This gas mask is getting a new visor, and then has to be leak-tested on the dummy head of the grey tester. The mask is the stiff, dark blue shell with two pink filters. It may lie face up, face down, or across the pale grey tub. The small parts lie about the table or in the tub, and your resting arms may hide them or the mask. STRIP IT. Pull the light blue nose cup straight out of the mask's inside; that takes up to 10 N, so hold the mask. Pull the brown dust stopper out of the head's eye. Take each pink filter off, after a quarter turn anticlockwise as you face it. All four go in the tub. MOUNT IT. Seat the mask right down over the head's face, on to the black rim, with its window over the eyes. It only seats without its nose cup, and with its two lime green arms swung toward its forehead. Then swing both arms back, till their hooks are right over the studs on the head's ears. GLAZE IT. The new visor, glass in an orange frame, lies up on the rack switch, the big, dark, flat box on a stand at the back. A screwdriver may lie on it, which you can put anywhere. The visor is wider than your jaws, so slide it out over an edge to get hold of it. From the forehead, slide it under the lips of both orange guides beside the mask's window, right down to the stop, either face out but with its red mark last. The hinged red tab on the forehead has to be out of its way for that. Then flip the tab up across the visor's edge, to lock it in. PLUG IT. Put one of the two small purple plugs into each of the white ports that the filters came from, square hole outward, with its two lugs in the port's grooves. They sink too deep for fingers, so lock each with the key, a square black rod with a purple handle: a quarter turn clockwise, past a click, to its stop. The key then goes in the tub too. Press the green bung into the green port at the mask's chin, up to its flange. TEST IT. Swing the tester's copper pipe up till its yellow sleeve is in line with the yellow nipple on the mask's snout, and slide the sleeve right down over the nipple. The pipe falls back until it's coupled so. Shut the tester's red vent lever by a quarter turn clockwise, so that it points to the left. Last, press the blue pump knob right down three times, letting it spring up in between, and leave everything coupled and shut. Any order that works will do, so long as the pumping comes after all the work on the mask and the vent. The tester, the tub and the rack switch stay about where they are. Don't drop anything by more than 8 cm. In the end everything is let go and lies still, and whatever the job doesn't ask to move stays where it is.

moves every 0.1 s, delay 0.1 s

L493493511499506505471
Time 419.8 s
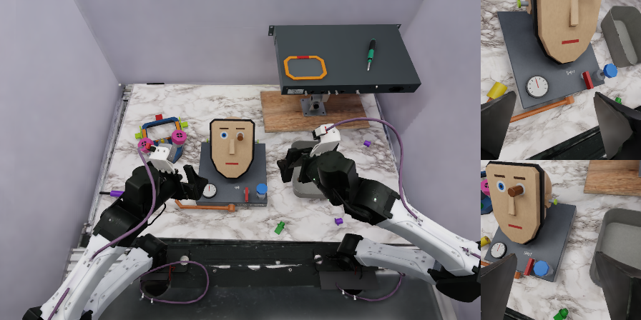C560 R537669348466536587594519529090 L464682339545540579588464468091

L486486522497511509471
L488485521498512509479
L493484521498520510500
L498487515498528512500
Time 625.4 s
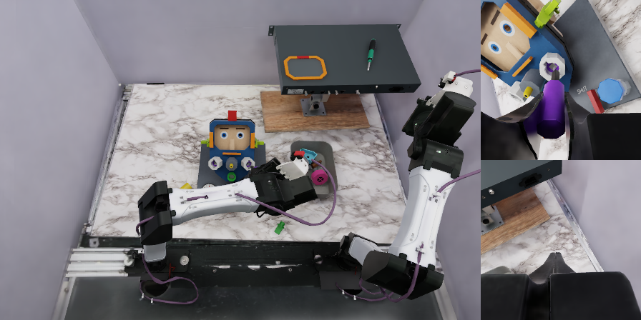C560 R620650369541537583590500456000 L514688347499551586566565463022

L499497500
hold
hold
hold
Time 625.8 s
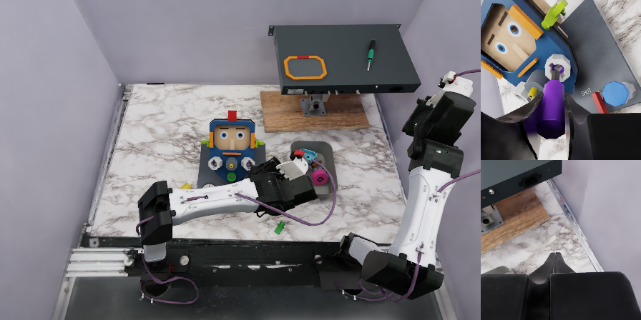C560 R620650369541537583590500456000 L513687347497548587565567465022

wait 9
L501502501
L501504502499500498490
L501504502
L501504501
L501504501
L501504501
L501504501
L501504501
L500504501
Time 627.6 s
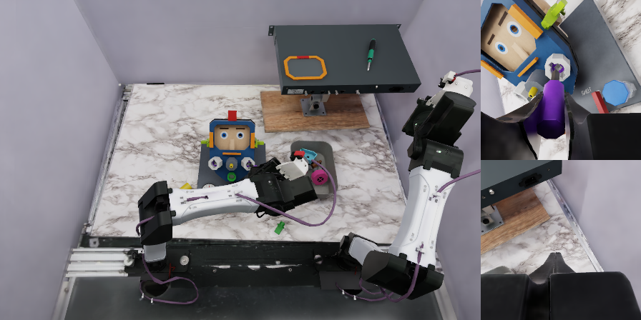C560 R620650369541537583590500456000 L513687347497548587565567465022

L500504501
L499502501
hold
L498499501
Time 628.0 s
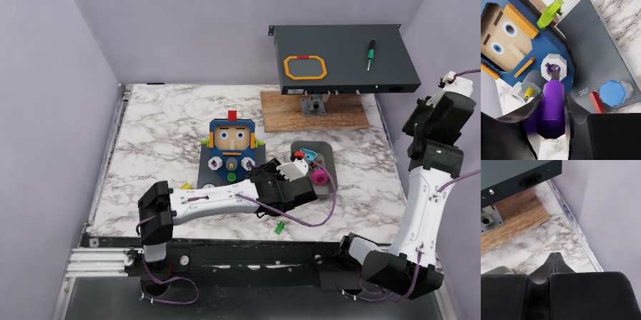C560 R620650369541537583590500456000 L514688347498549587566566464022

L498499501
L499499500
L499498500
L499497500
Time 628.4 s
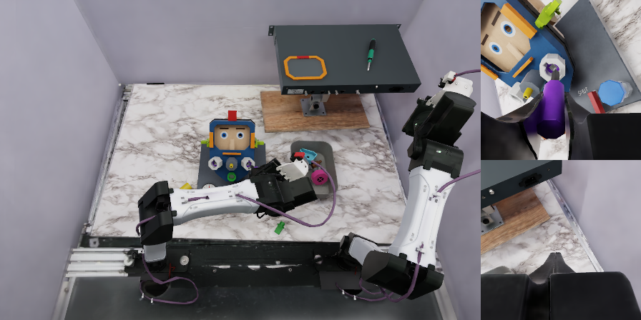C560 R620650369541537583590500456000 L514689347498550587565566463022

L499497500
L499497500
L499498501
L498499502
L497500503
L497502504
L497503505
L498504506
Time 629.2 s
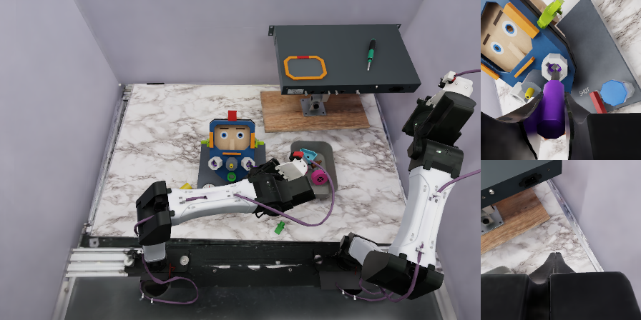C560 R620650369541537583590500456000 L513689347499549587565566464022

L498505506
L498506506
L499505505
L500503503
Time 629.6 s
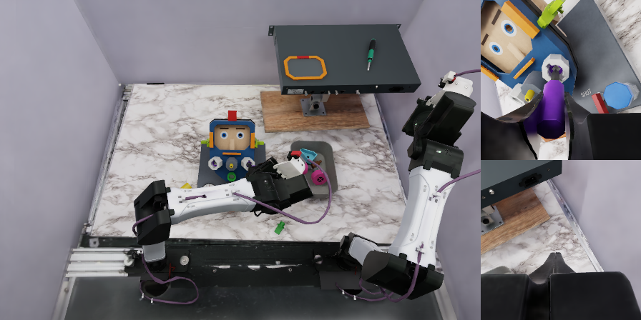C560 R620650369541537583590500456000 L512690349498549587565567464022

L501501502
hold
hold
hold
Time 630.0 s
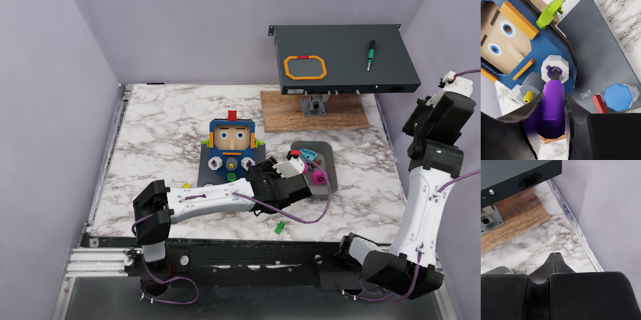C560 R620650369541537583590500456000 L512690349499549587565566463022

hold
hold
hold
hold
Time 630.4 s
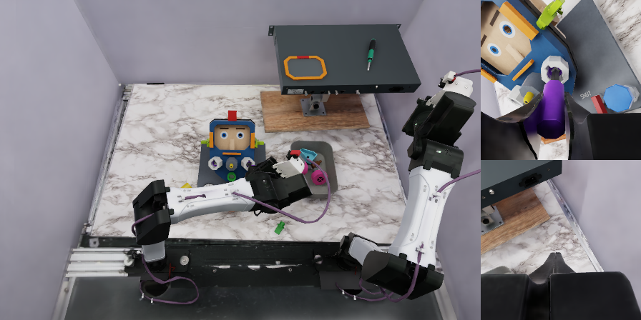C560 R620650369541537583590500456000 L512691350499549587566566463022

hold
L500500501
hold
L500501502
L500501502
L500502502
L500502502
L500502502
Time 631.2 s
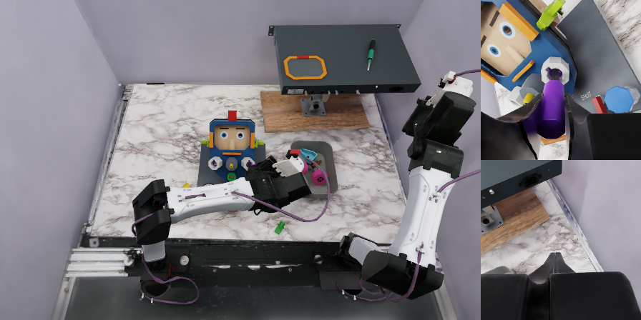C560 R620650369541537583590500456000 L512691350498549587566566464022

L499501502
L499502503
L499504504
L499505506
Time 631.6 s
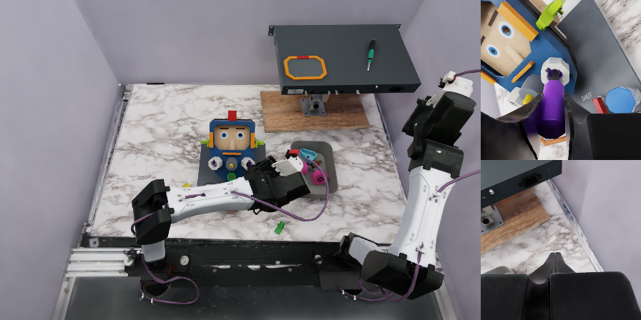C560 R620650369541537583590500456000 L511692351498550587565566463022

L499506507
L500505506
L501503504
L501503504
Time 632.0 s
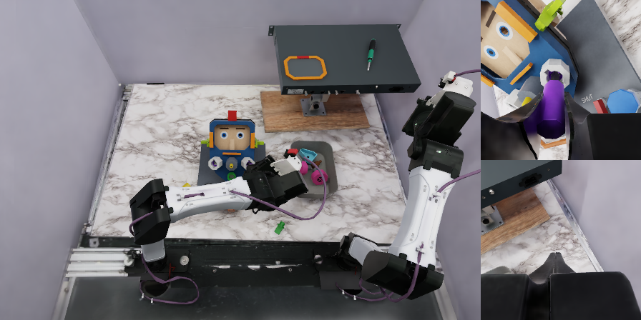C560 R620650369541537583590500456000 L511693352499550587566566463022

L500503503
L500504503
L500503503
L500503503
L500503503
L500503503
L500503503
L500503503
L500503503
L500503503
L500503503
L500504503499500501490
L500504504498501503490
L500504503496506508490
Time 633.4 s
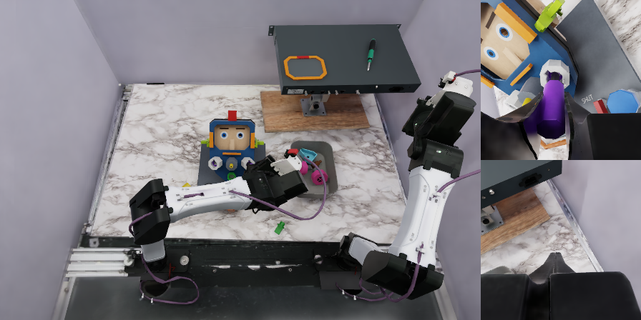C560 R620650369541537583590500456000 L511693352500550587565566462022

L500505503494511512490
L500505503493515516490
L500505503492517517490
L500506502492518519490
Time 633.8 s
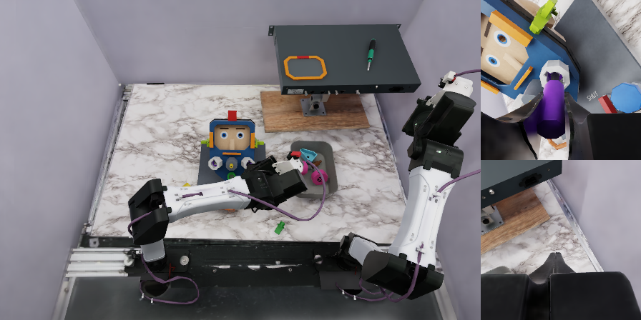C560 R620650369541537583590500456000 L511693352503553585554570454022

L501506502491518520490
L501506502491519520490
L500506502491519520490
L500506502490519521490
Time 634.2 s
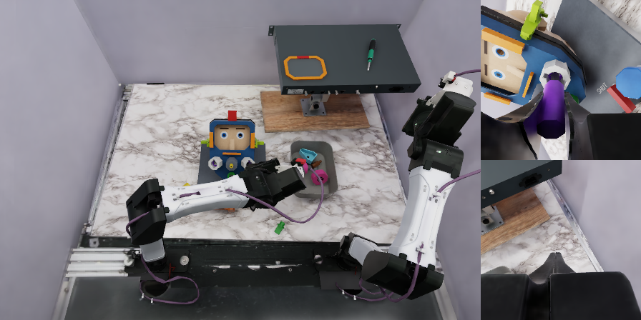C560 R620650369541537583590500456000 L511693352507559580533575442022

L500506502490519521490
L500506501490519521490
L500507501490519522490
L500507501490520523490
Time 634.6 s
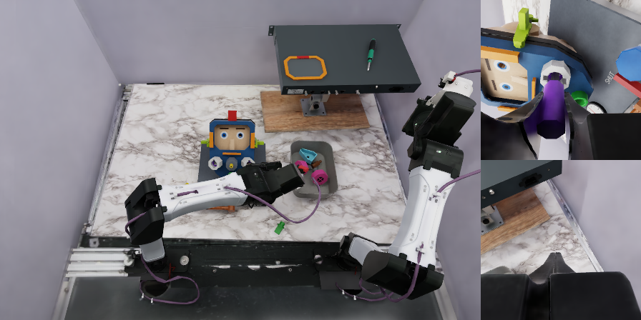C560 R620650369541537583590500456000 L510693352510566574510573433022

L500507501490520523490
L500507500491520524490
L500508500491520524490
L500508500491520524490
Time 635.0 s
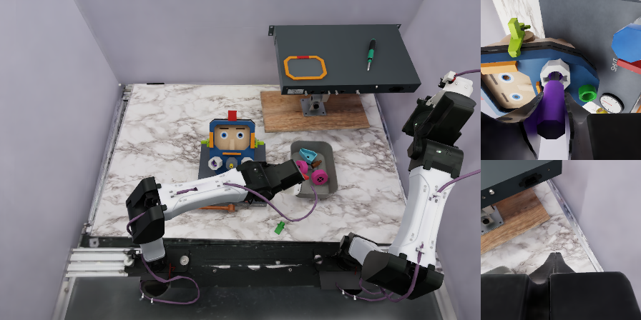C560 R620650369541537583590500456000 L510693352511574567486568428022

L500508500491521524490
L500508500491521524490
L499508500491521524490
L499508500491521524490
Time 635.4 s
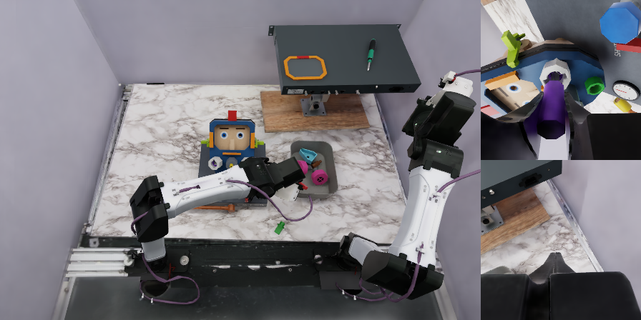C560 R620650369541537583590500456000 L510693351509580560462558428022

L499508500491520525490
L498507500491520525490
L498507500491520525490
L498507499490521524490
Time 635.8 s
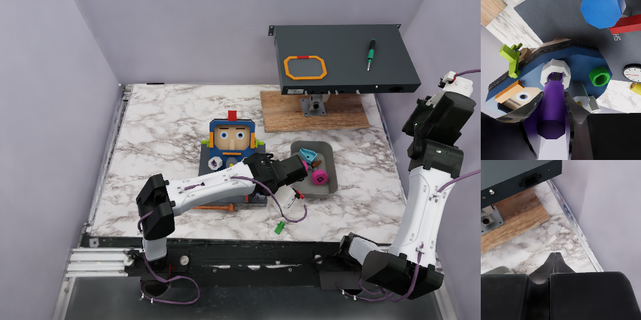C560 R620650369541537583590500456000 L510693351503585553440544433022

L497507499490521524490
L497507499490521524490
L497507499490521524490
L497507500493516520490
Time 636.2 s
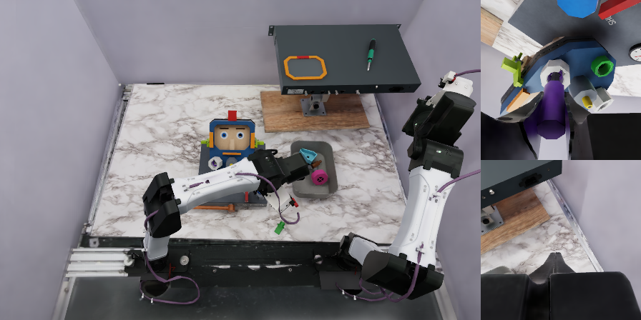C560 R620650369541537583590500456000 L510693351497588547423528443022

L497507500495511515490
L497507500496508511490
L498507500497507510490
L498507500497507510490
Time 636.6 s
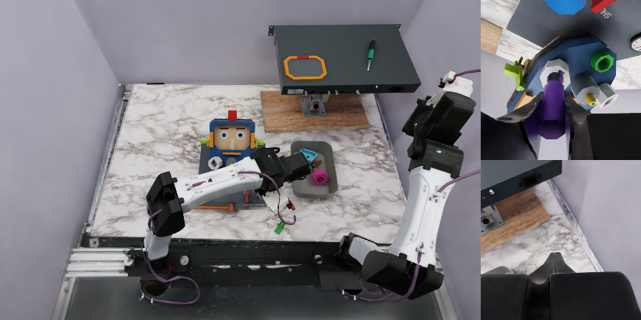C560 R620650369541537583590500456000 L509693351495589545418522447022

L498507500497506510490
L498506500497506509490
L498506500498505508490
L498506500498505507490
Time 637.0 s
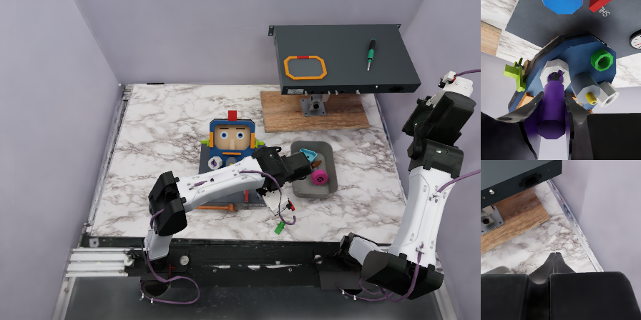C560 R620650369541537583590500456000 L509693351493590544417519448022

L498506500498505506490
L498506500498504506490
L498506500499504505490
L498506500499503505490
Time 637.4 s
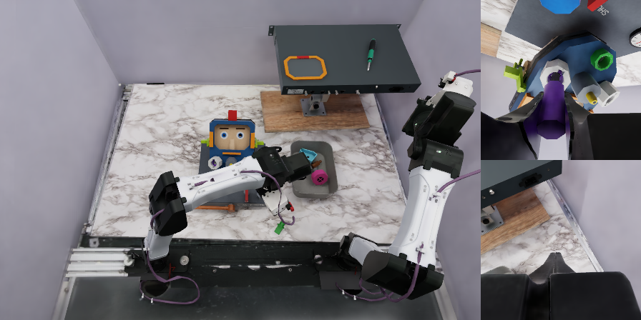C560 R620650369541537583590500456000 L509693351492590543416518449022

L499504499500499501490
L500503497502496498490
L501501496503492494490
L502499494505488490490
L503497492504489491490
L503495490504491492490
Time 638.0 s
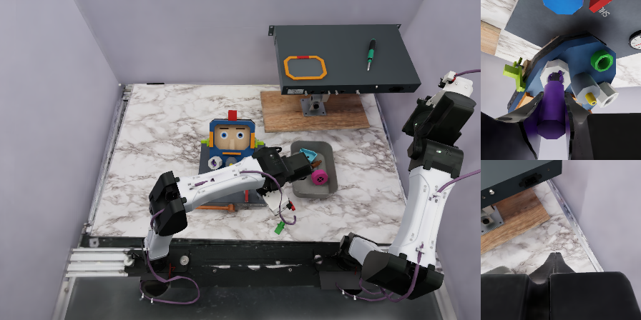C560 R620650369541537583590500456000 L510693351493589545418520447022

L504492488502493493490
L504490486502493494490
L505486483502493494490
L506482479502494494490
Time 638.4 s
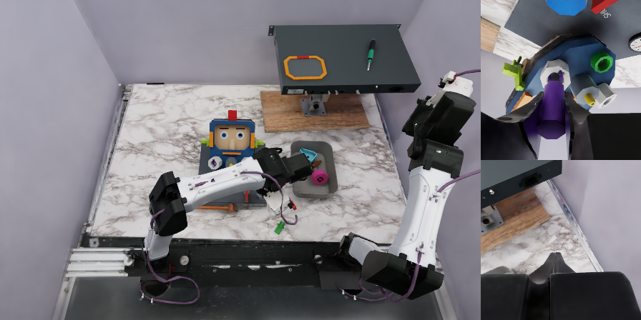C560 R620650369541537583590500456000 L510693351493589545419521445022

L507478476502494494490
L508474473502495494490
L520473475497495487490
L531470476491495480490
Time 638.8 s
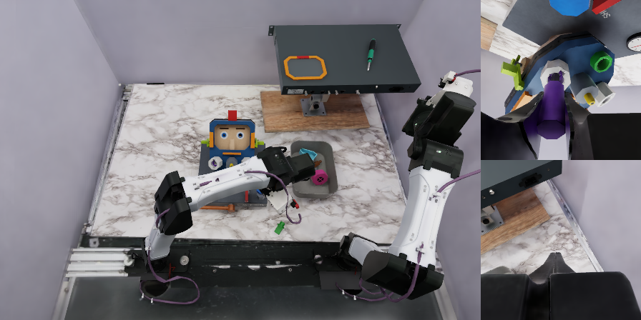C560 R620650369541537583590500456000 L511693351489589545421520442022

L541470477486496474490
L549470477483496468490
L560473477482498463490
L570475476481499459490
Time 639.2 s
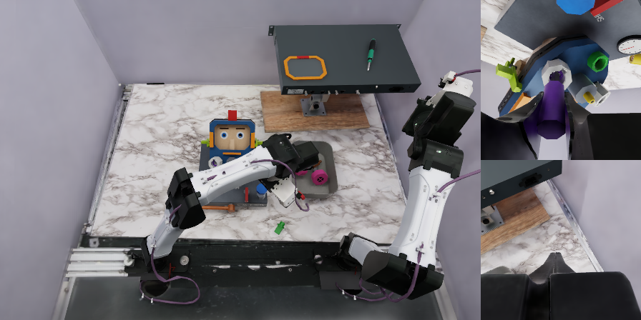C560 R620650369541537583590500456000 L511692353487594533427514433022

L570477475486502460490
L568477473491504463490
L567477473496506465490
L566477474497506466490
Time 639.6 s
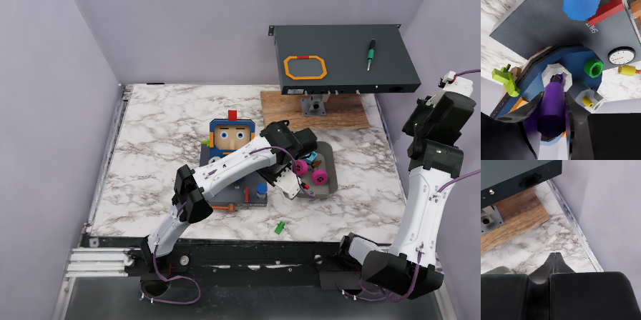C560 R620650369541537583590500456000 L512691353492597522433511426022

L565476474498506467490
L565477474498506467490
L565476474498506467490
L565476474498506467490
L565477474498506467490
L565477474498506467490
L565477474498506467490
L565477474498506467490
L565476474498506467490
L500500500500500500490
hold
L503499498
L506498494
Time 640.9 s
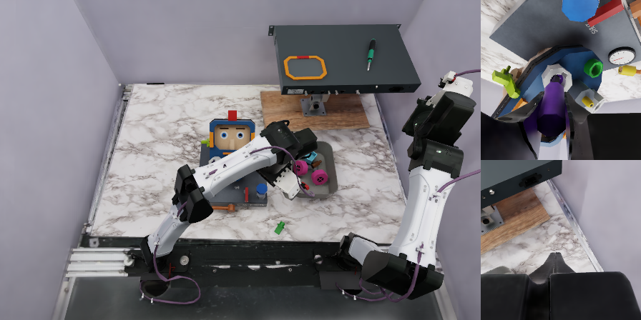C560 R620650369541537583590500456000 L512692353491597522433510427022

L506499495
L505499493502502496490
L504500492505504495490
L503500491508506494490
L503500492509505493490
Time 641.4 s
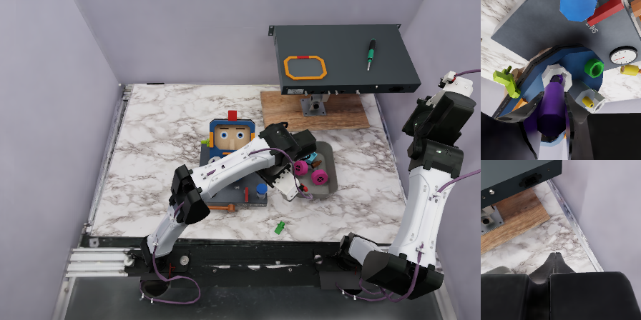C560 R620650369541537583590500456000 L512692353493597524430512430022

L502500492509504492490
L502500493510503492490
L502500492510503491490
L503500491509502490490
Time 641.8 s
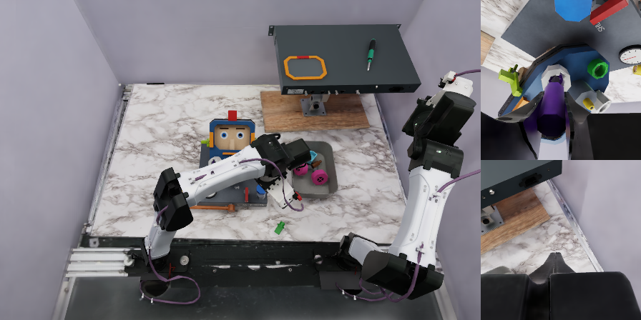C560 R620650369541537583590500456000 L511693352498594533424520438022

L503498493507500491490
L504497494504498492490
L505497495502496493490
L505497495501496494490
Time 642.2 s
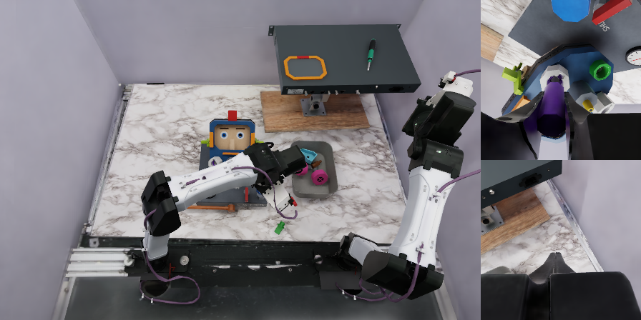C560 R620650369541537583590500456000 L510693351502592538422526443022

L505497495501496494490
L505497495501496494490
L504497495501496494490
L504497495500496494490
L504496496500497495490
